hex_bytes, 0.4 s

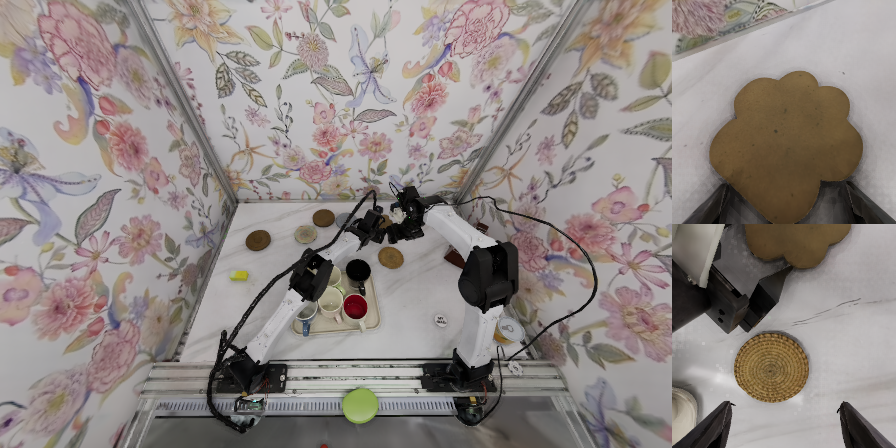R 247 681 497, -6 97 22, 96 0 27, 78. L 178 780 624, 40 62 67, 86 0 -51, 77. Camera 793, 0 77 64, 100 0 0

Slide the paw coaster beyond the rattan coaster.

8008008008008008002DA8127FD83D8008008002F7
